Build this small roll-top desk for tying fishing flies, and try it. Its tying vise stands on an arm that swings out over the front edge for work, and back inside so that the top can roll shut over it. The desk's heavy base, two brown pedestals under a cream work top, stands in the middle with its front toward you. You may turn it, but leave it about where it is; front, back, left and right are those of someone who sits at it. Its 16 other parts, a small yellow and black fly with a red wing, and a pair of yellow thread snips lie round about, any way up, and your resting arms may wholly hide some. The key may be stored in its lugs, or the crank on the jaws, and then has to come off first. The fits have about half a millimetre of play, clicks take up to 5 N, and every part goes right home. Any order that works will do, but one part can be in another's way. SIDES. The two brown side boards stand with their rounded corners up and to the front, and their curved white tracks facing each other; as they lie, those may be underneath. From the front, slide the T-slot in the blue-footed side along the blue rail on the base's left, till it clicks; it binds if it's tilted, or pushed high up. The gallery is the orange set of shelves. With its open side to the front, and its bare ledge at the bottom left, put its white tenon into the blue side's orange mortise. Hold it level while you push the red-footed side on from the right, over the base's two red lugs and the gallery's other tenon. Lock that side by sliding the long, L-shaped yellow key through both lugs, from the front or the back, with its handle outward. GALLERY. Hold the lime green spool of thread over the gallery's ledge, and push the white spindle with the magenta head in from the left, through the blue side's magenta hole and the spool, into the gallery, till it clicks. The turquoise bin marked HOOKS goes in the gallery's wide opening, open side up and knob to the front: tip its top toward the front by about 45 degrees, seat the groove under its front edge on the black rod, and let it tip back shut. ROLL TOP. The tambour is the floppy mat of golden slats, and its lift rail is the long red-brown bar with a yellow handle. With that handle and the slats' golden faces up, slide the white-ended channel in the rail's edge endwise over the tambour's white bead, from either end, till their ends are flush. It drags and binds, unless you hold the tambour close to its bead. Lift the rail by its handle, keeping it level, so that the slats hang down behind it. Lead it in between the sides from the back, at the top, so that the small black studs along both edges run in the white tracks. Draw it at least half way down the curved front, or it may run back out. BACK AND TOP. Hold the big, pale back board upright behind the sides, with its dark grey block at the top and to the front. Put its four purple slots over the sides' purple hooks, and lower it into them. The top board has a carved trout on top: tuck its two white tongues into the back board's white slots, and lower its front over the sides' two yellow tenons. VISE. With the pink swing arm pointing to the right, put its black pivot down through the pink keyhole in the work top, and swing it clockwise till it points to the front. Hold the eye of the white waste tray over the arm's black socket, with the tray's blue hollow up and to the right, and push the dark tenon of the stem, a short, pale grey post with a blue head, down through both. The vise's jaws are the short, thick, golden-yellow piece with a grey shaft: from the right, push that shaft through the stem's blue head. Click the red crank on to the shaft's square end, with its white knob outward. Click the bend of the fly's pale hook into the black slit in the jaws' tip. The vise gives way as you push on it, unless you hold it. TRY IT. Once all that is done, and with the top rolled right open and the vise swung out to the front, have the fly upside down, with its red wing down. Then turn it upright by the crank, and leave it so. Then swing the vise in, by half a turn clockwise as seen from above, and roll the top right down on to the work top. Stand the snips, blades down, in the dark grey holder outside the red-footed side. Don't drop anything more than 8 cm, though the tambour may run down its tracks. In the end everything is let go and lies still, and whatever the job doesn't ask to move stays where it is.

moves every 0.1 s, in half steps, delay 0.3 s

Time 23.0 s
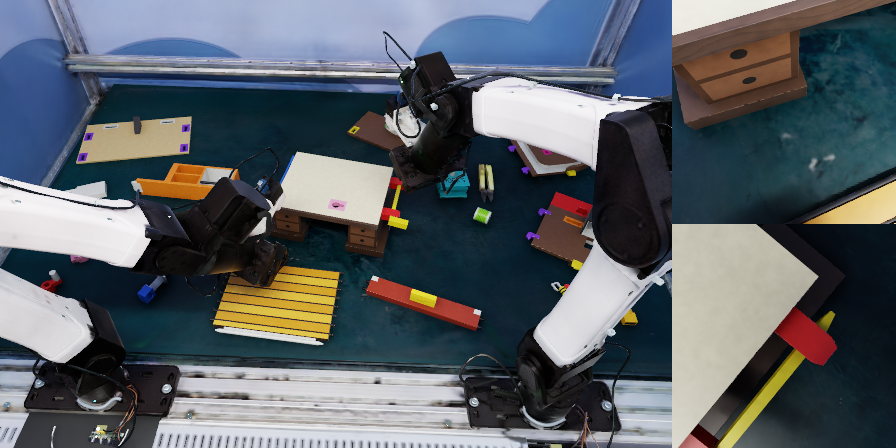C548 R536644403485590542590496543000 L478660380530569567587510451068

R524430495567542512500 L509470546539464468500
R524438489565542518500 L512466546534472469500
R523444483566540522500 L512468540528478472500
R520462478564540528500 L513470536523482475500
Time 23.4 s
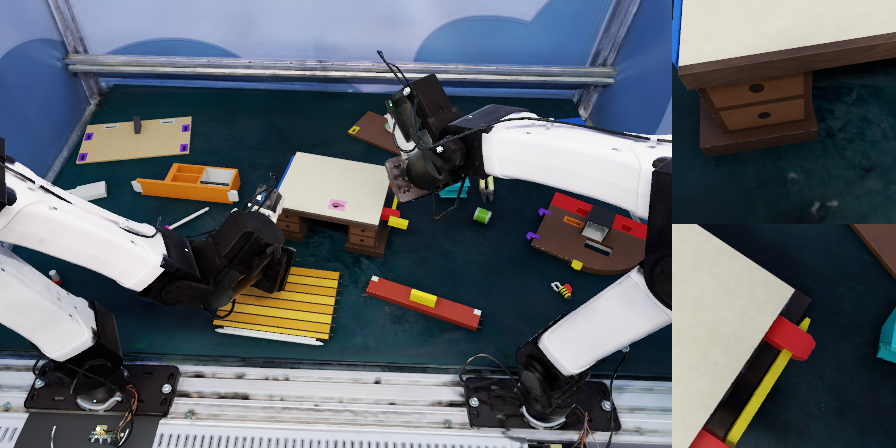C548 R536638399491576564594485531000 L479660382523553582593512466068

R516476471563540532500 L512474535520484478500
R509498473557538533500 L507472528518486484500
R505510477553538534500 L501466523516486485500
R505510486546536533500 L497460521515486487500
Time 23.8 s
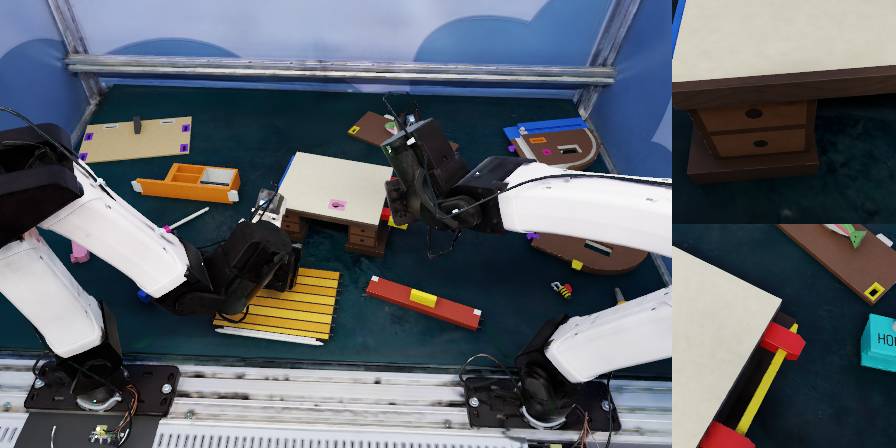C548 R535637392494559581597484519000 L482662386522546586595508471068

R504512493538532532500 L495462520514486488500
R503506497534528531500 L494466519512486489500
R504502498528524528500 L494466519512486489500
R504500498524522524500 L495470517511488491500
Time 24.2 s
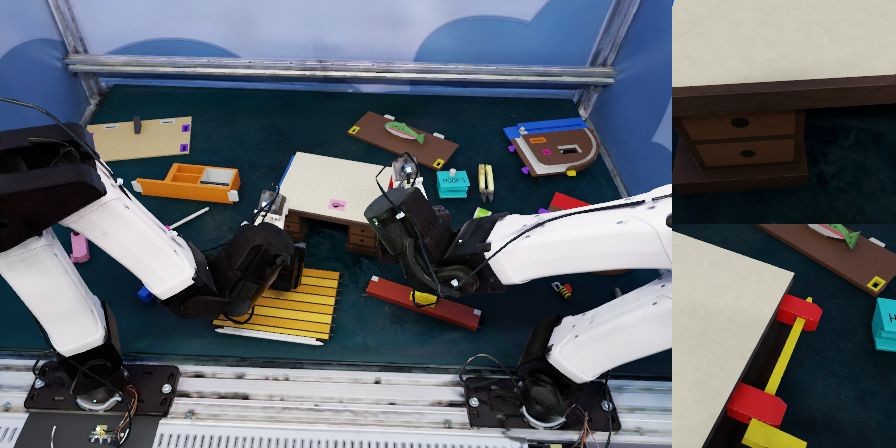C548 R532646386496544590599488510000 L483662387523544587596505472068

R506496500521520522500 L496476513510492492500
R508496500518518519500 L500480508505496494500
R516490501516518515500 L503486506
R517490502516516515500 L503492503
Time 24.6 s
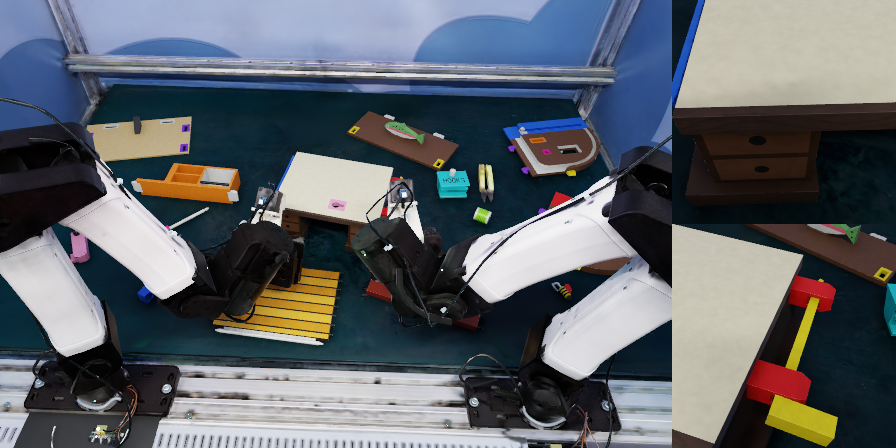C548 R530651384497538592600494506000 L482660388520539590597504477068

R516492501515516513500 L503496500
R517498499513514512500
R515496498513514509500
R515496498513514509500 L501504499
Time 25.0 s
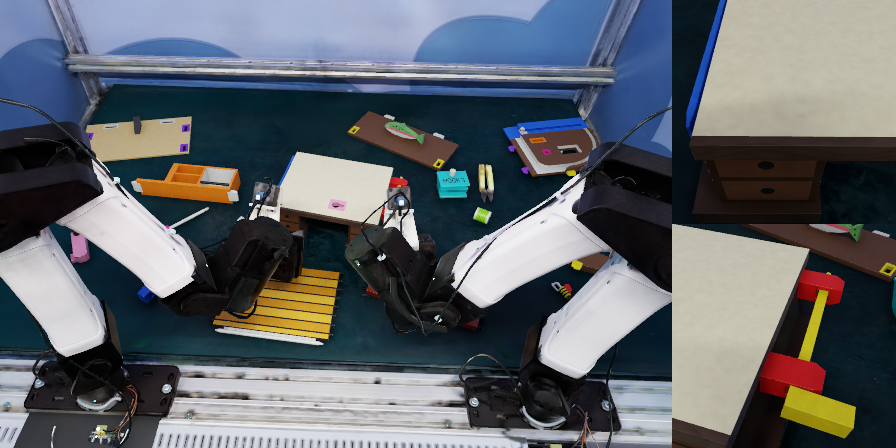C548 R529653384497536593600496504000 L482658389520537591598502478068

R517492499513514509500 L501504499
R520488502513514509500 L501504499
R521482503513514509500 L501504499
R523482502512514508500 L501504499
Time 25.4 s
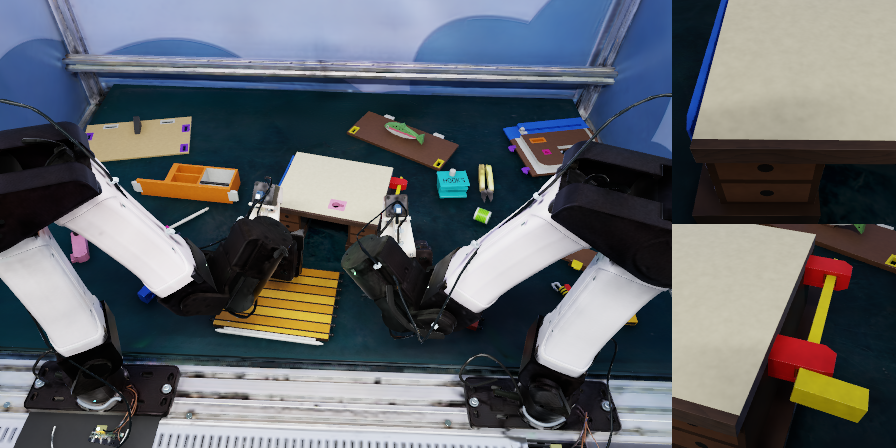C548 R528655383497536593600497504000 L482658389520537591598502478068

R523484502512514508500 L501504499
R523484502510514507500
R520484502509512505500
R514486502507510504500
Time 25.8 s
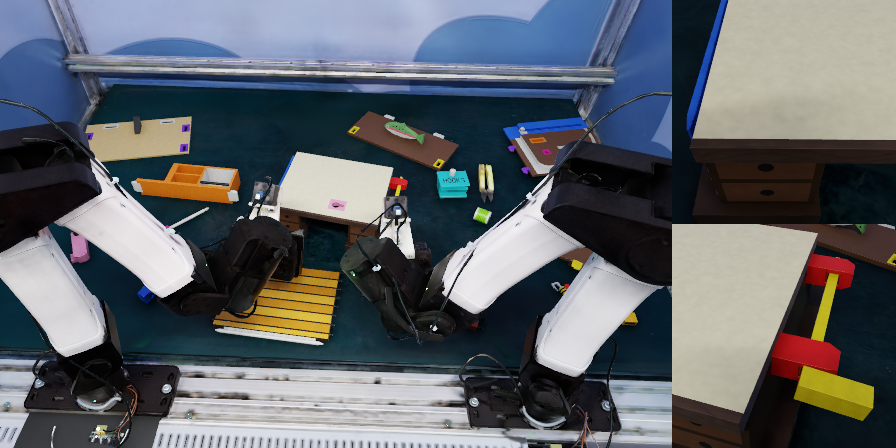C548 R528655383497535594600498504000 L482658389520537591598502478068

R510488501506506503500
R506492500
R500494500
hold
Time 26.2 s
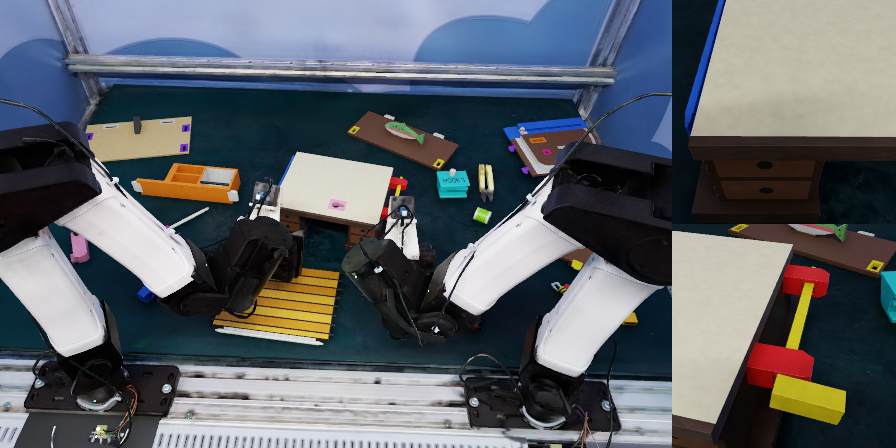C548 R530654384502532595600499499000 L482658389520538590597502478068

hold
hold
L499502501
L497502503501498501500
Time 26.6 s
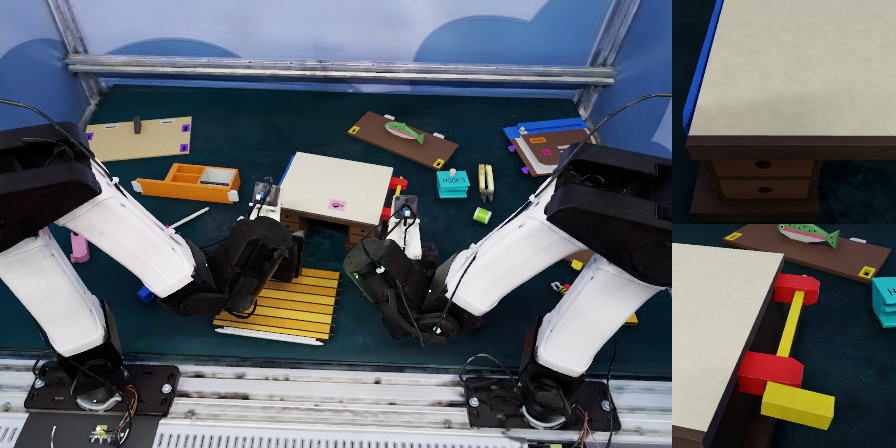C548 R531653384503530595600500497000 L482658389520538590597502477068

L496502504
L496502504
L497502503
hold
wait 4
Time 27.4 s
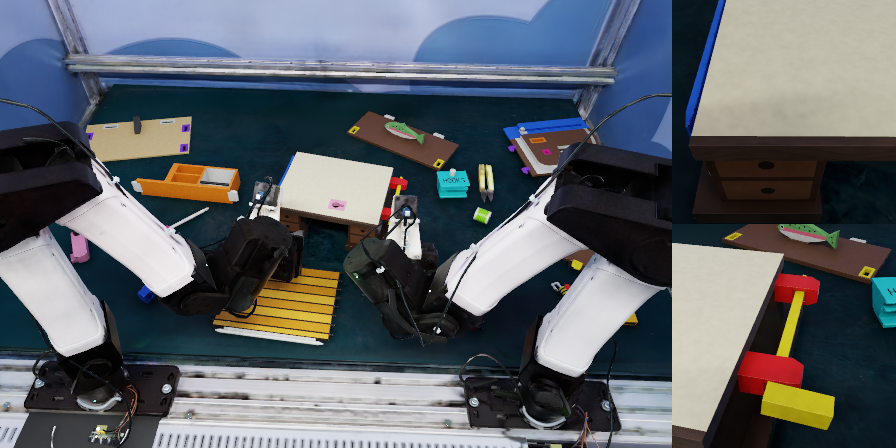C548 R531653384503530595600500497000 L482658389520538590597503478068

hold
hold
hold
R499502499
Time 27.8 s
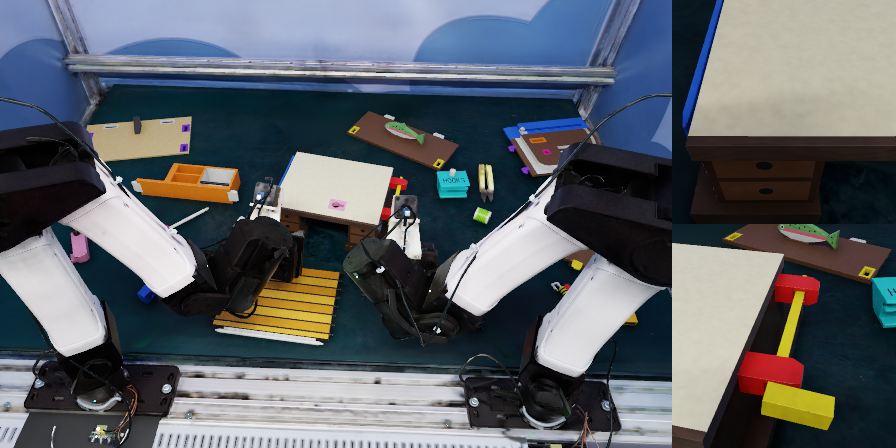C548 R531653384503530595600500497000 L482658389520538591597503477068

R501502499
R503500497497500500500
hold
hold
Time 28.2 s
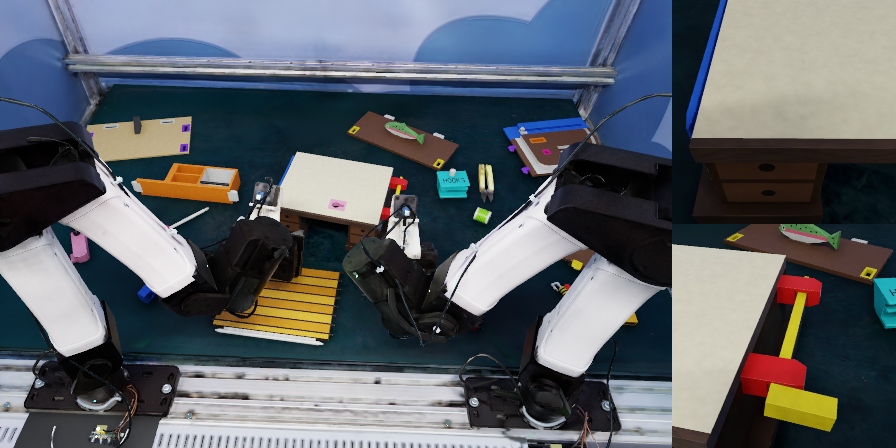C548 R530653384502530595600501497000 L482658389519537591598503478068

hold
hold
hold
hold
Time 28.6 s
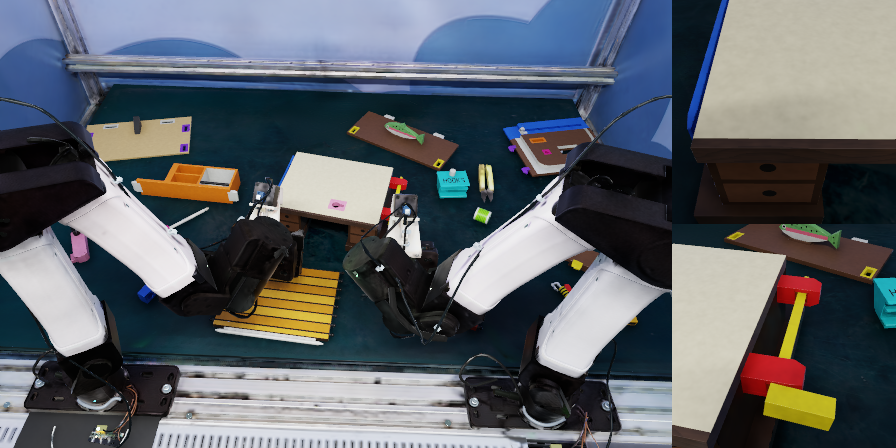C548 R531653383502531595600500498000 L482658389519537591598503478068

hold
hold
R500502508 L502508515
R499506516 L504514531
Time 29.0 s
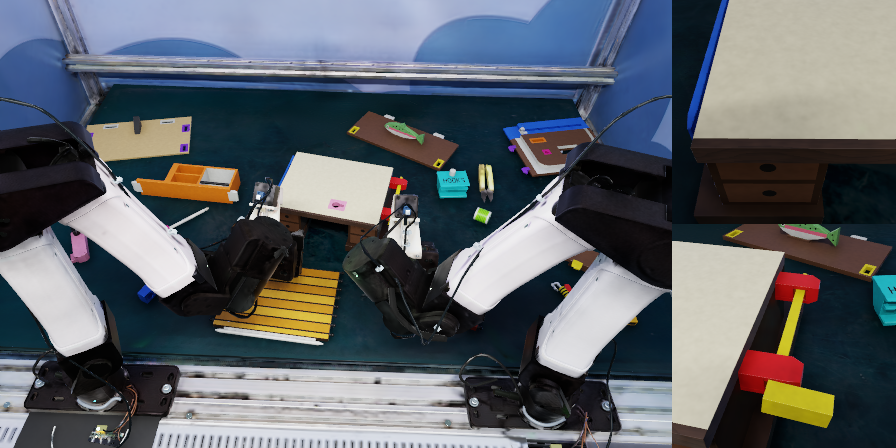C548 R531653383502531595600500497000 L482658389519537591598503478068

R501504514 L506512529
R502508518 L516504528
R502506521 L523498526503506494500
R504508520 L521500522501506496500
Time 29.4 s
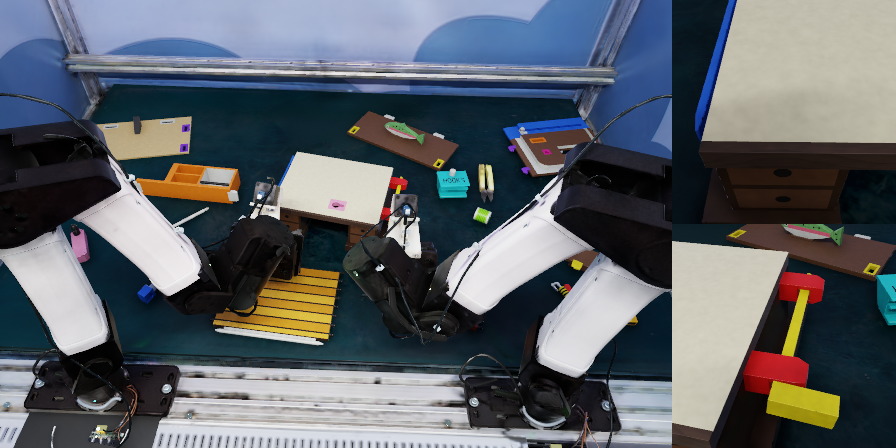C548 R530654384501532595600501498000 L480661393515538591598506481068

R502508518 L517502520501506496500
R502506518 L515502516500506494500
R502506518 L516502518500506494500
R504506517 L516502518500506494500
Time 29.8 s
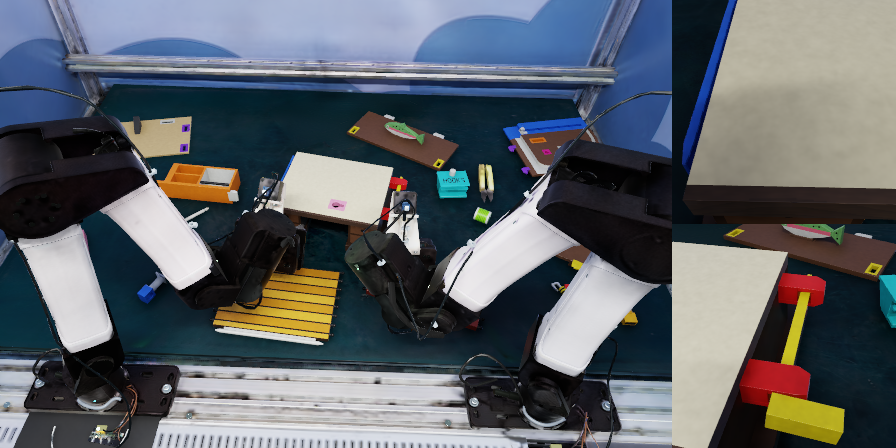C548 R530654386502532595600502498000 L481662396516538591598505481068

R504506517 L516502518498506496500
R502506518 L516502518500506497500
R504506517 L515502513500506497500
R502504513 L513500506500506497500
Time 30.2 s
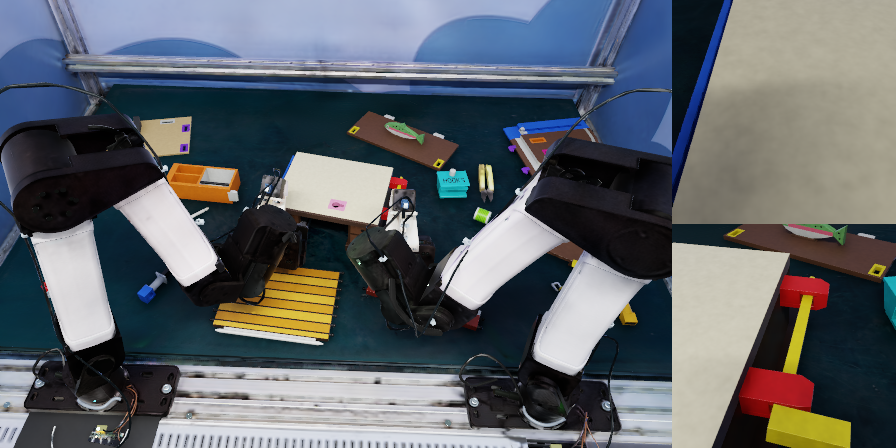C548 R530655388501532595600502498000 L482663399516538591598505481068

R502500510 L510498504500506497500
R502500507 L510496501500506494500
R503500506 L509498502500504494500
R505500507 L509498502
